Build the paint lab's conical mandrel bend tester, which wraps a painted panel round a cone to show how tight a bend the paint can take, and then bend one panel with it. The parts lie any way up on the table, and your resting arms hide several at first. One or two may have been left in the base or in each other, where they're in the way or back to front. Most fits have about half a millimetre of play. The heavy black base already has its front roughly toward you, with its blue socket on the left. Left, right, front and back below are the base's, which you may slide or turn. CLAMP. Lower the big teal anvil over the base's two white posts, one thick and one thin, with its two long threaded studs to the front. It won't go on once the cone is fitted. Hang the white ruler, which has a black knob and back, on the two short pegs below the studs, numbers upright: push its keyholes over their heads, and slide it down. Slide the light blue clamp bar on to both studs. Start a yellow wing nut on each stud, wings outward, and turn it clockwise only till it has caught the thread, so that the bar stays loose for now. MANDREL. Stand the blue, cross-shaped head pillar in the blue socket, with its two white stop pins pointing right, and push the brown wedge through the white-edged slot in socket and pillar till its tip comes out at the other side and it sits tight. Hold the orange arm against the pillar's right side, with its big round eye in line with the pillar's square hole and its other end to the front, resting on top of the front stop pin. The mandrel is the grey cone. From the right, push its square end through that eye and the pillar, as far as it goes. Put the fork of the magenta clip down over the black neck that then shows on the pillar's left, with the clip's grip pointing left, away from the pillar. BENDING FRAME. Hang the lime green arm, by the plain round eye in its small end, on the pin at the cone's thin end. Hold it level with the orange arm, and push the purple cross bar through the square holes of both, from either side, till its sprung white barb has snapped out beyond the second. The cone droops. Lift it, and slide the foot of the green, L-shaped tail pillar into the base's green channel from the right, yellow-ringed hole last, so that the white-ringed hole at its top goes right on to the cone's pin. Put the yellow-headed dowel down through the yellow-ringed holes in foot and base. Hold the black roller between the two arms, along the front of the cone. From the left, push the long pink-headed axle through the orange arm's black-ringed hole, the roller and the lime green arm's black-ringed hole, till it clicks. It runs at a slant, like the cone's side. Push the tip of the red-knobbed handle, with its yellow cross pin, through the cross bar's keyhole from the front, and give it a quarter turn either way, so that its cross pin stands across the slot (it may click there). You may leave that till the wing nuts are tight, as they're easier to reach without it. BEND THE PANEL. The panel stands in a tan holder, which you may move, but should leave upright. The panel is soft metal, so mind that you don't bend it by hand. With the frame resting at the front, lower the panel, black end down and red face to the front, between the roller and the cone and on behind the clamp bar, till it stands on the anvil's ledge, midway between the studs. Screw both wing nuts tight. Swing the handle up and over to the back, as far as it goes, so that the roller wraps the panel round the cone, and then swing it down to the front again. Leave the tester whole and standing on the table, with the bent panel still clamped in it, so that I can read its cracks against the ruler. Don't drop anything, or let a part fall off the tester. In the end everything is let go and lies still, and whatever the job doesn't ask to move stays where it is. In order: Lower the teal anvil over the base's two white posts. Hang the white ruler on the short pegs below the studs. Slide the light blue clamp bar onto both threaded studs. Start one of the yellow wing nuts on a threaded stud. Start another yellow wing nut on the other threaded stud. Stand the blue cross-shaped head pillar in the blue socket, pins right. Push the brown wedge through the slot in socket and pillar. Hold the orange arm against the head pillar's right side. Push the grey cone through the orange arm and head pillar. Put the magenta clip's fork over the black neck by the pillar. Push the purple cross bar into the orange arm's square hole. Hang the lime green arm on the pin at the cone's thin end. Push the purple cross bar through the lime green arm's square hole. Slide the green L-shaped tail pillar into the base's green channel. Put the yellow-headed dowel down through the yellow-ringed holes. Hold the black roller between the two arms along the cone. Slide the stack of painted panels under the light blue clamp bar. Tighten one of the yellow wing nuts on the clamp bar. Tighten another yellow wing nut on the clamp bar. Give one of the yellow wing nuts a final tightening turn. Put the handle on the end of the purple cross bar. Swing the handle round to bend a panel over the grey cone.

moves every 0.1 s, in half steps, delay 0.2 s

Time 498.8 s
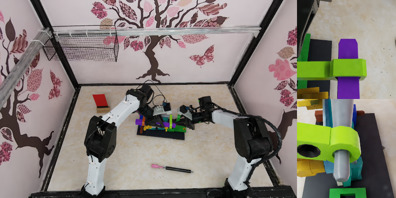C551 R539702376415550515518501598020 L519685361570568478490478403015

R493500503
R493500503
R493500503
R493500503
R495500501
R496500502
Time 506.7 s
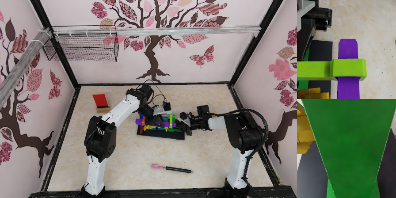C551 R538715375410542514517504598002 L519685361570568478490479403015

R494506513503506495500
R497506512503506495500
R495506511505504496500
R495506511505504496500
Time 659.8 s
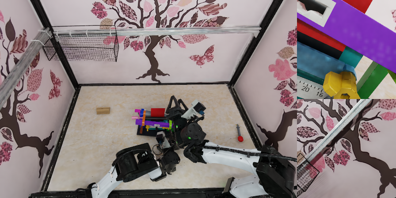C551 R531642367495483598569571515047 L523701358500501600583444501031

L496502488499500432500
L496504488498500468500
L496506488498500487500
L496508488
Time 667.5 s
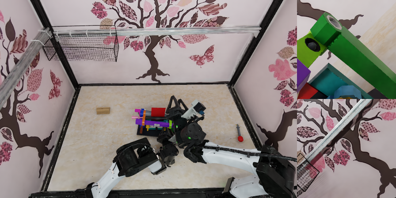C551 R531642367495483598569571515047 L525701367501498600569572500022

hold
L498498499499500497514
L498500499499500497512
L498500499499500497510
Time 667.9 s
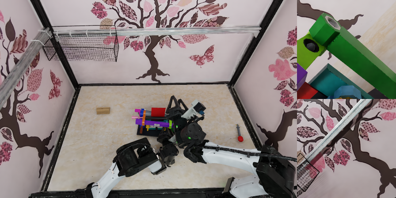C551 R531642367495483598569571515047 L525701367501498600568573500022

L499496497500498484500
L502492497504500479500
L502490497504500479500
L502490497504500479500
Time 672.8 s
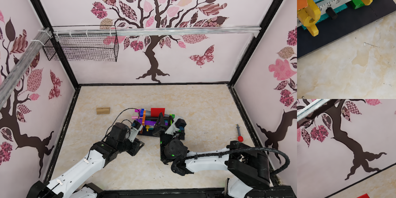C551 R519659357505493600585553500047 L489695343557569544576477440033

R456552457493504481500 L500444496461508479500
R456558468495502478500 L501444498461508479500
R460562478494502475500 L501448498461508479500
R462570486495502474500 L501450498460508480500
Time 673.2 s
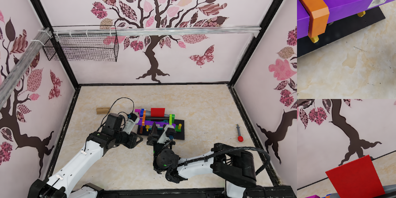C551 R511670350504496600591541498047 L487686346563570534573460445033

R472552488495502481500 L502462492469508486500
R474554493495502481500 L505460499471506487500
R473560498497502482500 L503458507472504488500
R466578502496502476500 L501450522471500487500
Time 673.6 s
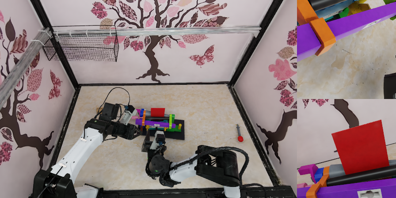C551 R505680348504499600596529497047 L486679349568569524570447452033

R468588499495502474500 L500450523472500485500
R473574495495500478500 L502454515470500484500
R476558493496500484500 L505462508471502487500
R482542491498500487500 L507470500475502487500
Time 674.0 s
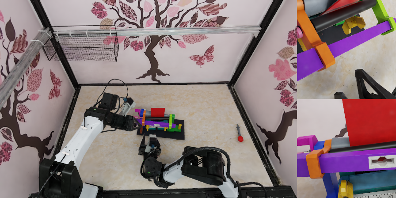C551 R500692349504500600598517496047 L486673355571568519569440459033

R490538501497502489500 L504472500477502488500
R498532508499502490500 L503472502480502488500
R502524513498504492500 L503472507483500490500
R502522513500504493500 L503476502485500491500
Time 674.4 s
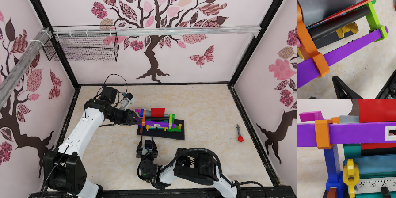C551 R497699349503502600599510497047 L486669359573567514567435464033

R506514518 L503482495486502492500
R507512519 L501486494488502493500
R508506517 L502490492488502493500
R508506517 L502492492491502492500
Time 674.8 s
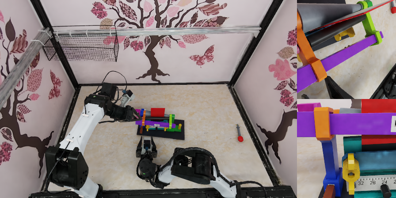C551 R497701351505502600600507495047 L486667360573567512566433466033

R506506513 L502490492491502492500
R504506509 L503490495493502493500
R504506505 L503492495494502494500
R503508502 L502494497496502495500
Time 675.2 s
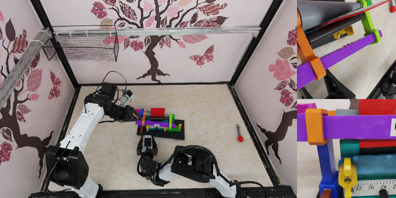C551 R498701353505502600600507495047 L486667360574566511566432468033

R503506502 L500498496
R504506500
R504506500
R504508500
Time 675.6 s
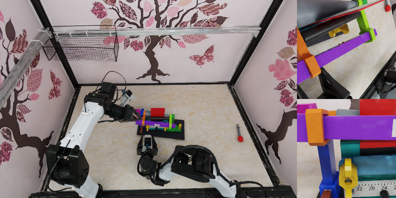C551 R498701353505502600600507495047 L486666360576565509564429470033

R504506500
R504504500
hold
hold
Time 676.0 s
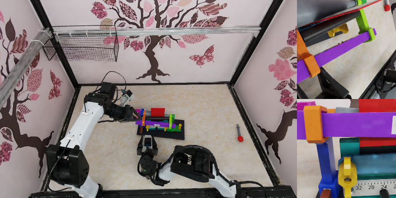C551 R498702354505502600600507495047 L486666359576565508564429469033

hold
R495502516499496497500
R487500532499492497500
R489500545499494497500
R491500546
R487498529
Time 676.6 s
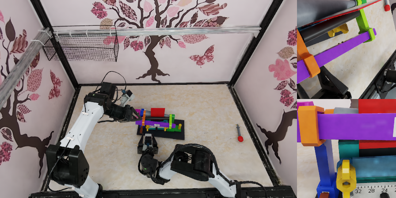C551 R499702356504502600600507496047 L486666359576565508564429469033

R487498525499496497500
R486498522
R488498520500500500500
R492498521
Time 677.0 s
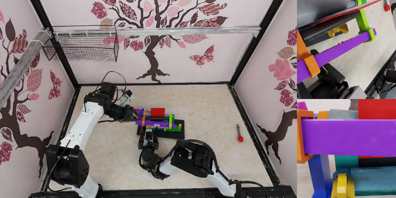C551 R499702362504502600600506496047 L486666359576565508564429469033

R491498518
R491498518
R492496521
R492496521500500500500
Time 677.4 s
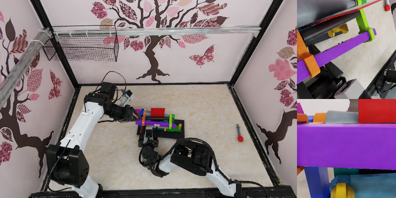C551 R500702365505502600600506495047 L486666359576565508564429469033

R490496517
R489498510
R488498504
R489498503
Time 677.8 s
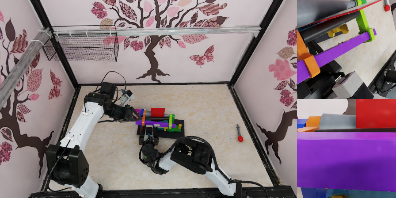C551 R500702368506502600600507494047 L486666359576565508564429469033

R489498503
R489498503
R492498502
R495498501
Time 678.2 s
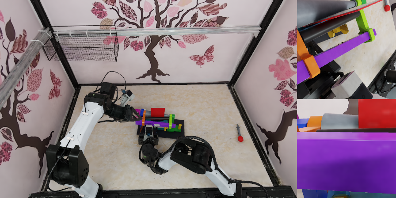C551 R500702368505502600600506494047 L486666360576565508564429469033

hold
R498500499500500500460
R500498500500500500460
R500498500500500500474
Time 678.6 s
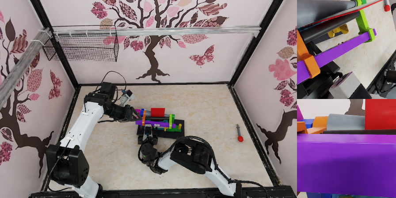C551 R499702368505502600600506495037 L486666360576565509564429469033

R501500498500500500480
R501500498500502500480
R501500498500502500480
hold
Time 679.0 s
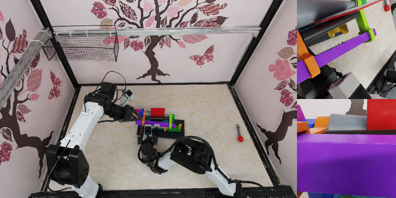C551 R498702368505502600600506495020 L486666360576565509564429469033

R500500500
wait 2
R500498500500500512490
R500498500500500526490
R500498500501500540490
R500498500502500550490
R500498500501500583490
R502500501503500614490
R502500501502500597490
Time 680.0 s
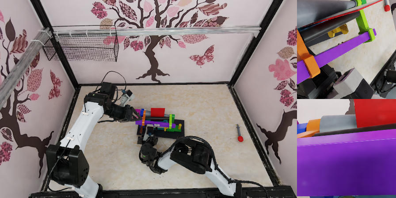C551 R498702368504503600598521495020 L486666360576565509564429469033

R502500501502500567490
R500500500501500548490
R500500500500500538490
R500500500501500533490
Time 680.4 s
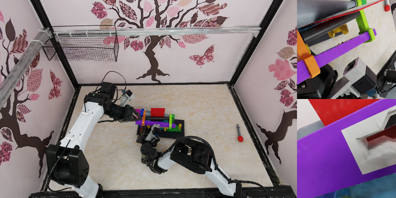C551 R498702368504503600587549495020 L486666360576565509564429469033

R500500500502498532490
R502500501501498529490
R502500501502498527490
R503500499500500526490
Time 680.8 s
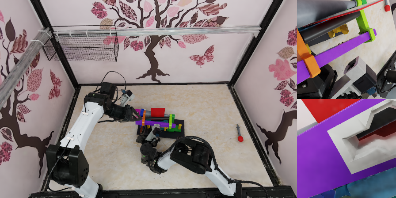C551 R498702368504504600585552495020 L486666360576565509564429469033

R503500499502500524490
R503500499501500533490
R503502499502500543490
R503502499501500552490
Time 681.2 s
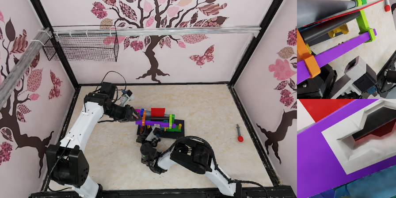C551 R498702368504504600584554495020 L486666360576565509564429469033

R504502498502500555490
R503502499500500549490
R503502499502500543490
R503502499501500536490
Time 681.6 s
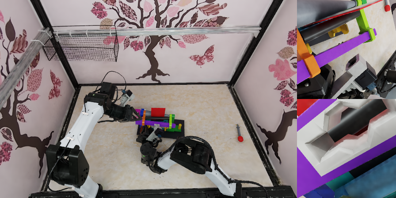C551 R498702368504504600577563495021 L486666360576565509564429469033

R503502499500498531490
R503502499500498526490
R503502499502500524490
R503502499500500523490
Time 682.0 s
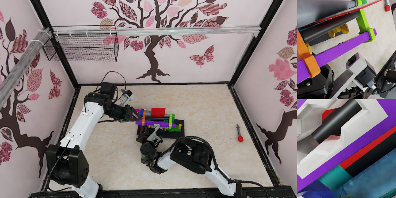C551 R498702368504504600573568495021 L486666360576565509564429469033

R503502499501500522490
R503502499501500517490
R503502499500500512490
R503502499500500507490
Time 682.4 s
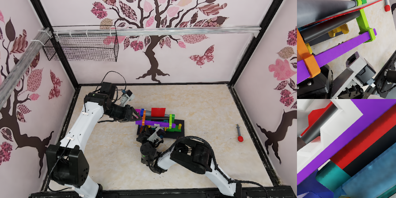C551 R498702368504504600568573495022 L486666360576565509564429469033

R503502499
R503502499
R503502499
R503502499
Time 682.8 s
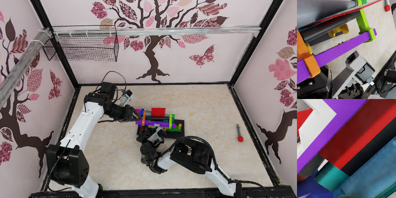C551 R498702368503504600564576495022 L486666360576565509564429469033

R503502499
hold
R501502498499500497490
R500502500500500500490
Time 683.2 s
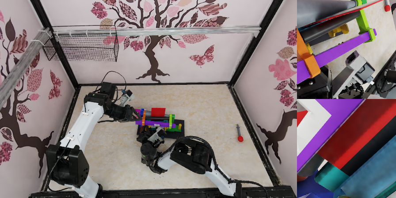C551 R498702368503504600564577495022 L486666360576565509564429469033

R500502500500500500514
R500502500500500500512
R500502500499500497510
R497496501499500490500
R497496501499500486500
R497496501499500486500
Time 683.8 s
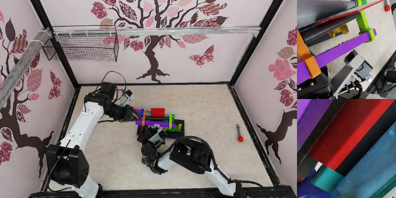C551 R498703368502504600559581496033 L486666360576565509564429469033

R497496501498500487500
R497496501499500490500
R497494501
R497492501
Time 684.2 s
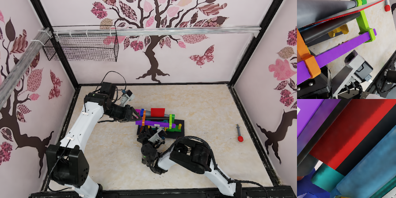C551 R498703368502504600562578496033 L486666360576565509564429469033

R497492501
R497490501
R497490501
R497490501
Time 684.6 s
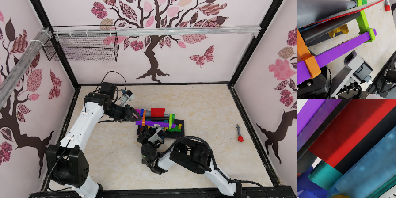C551 R498704368502504600565576495033 L486666360576565509564429469033

R497490501
R497490501
R500492500
R500492500
R500494500
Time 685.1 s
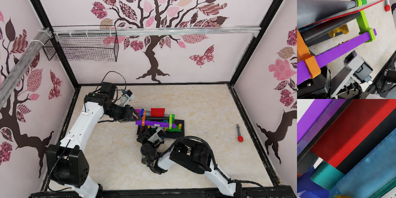C551 R498704368502504600565576495033 L486666360576565509564429469033

R509488477501504505500
R518484455500508507500
R518488440500504504500
R509498431498496499500
R525506452494486487530
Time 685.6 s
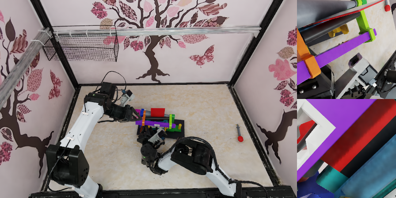C551 R499701365504504600563577495033 L486666360576565509564429469033

R544508473490478478530
R565508486484472472515
R572512493480468467500
R576524490477468465500
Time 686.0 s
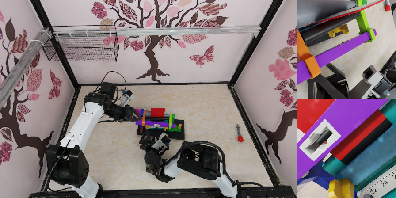C551 R504699357498506600569573497062 L486666360576565509564429469033

R577536486475468464500
R560542483478472468500
R561546481478474468500
R566550480479474466500
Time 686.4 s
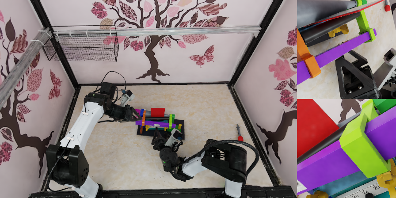C551 R518697356486516598578563500062 L486666360576565509564429469033

R565548481480476467500
R568548481478474463500
R568550481477470460500
R557550479480474464500
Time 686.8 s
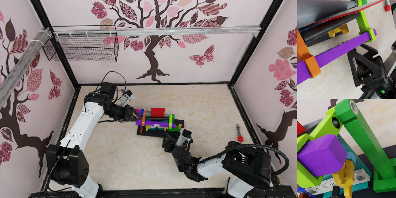C551 R529700354480527594585553503062 L486666360576565509564429469033

R561552481480476464500
R564552483478476463500
R579550485476478462500
R582544484478480463500
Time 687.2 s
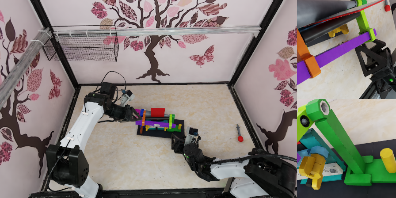C551 R540702353475537590590542508062 L486666360576565509564429469033

R579548478477478465500
R574552475477480465500
R575544473481482470500
R572532474482484475500
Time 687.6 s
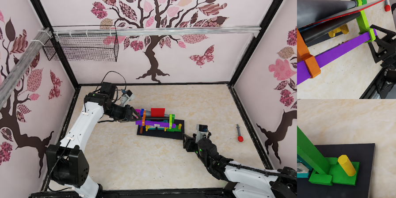C551 R555701354478544587595531509062 L486666360576565509564429469033

R568526476486488480500
R566526477489488479500
R565530479489488479500
R559532480489488479500
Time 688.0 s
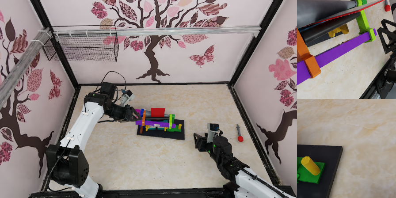C551 R570698353482546587597523508062 L486666360576565509564429469033

R559534484489488479500
R559536487492488479500
R564536492492490479500
R564528495495490481500
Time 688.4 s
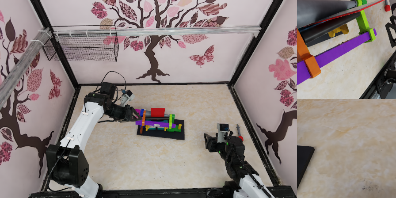C551 R584698352490548587599513504062 L486666360576565509564429469033

R560526497496490484500
R563522501498492485500
R537512504502490489500
R540506503504492490500
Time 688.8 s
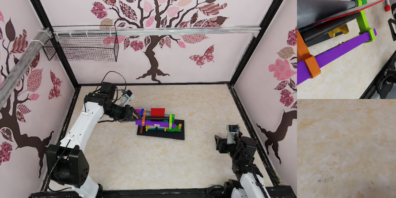C551 R598702351499552586600504499062 L486666360576565509564429469033

R549502500504498493500
R570508496503506495500
R549502500505502496500
R549498497505502496500
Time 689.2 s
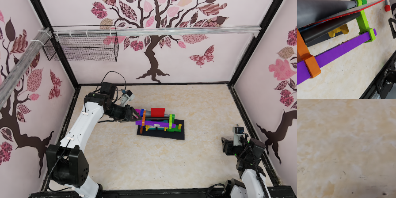C551 R608705349505554584600500494062 L486666360576565509564429469033

R556496492506504494500
R568498488505510496500
R552500492507506497500
R540504496505502499500
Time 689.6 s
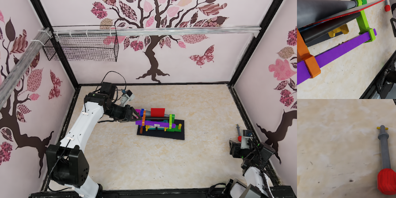C551 R619707345513556582599498485062 L486666360576565509564429469033

R533504499505502499500
R532502501505504499500
R528500503506504501500
R525498506506504501500
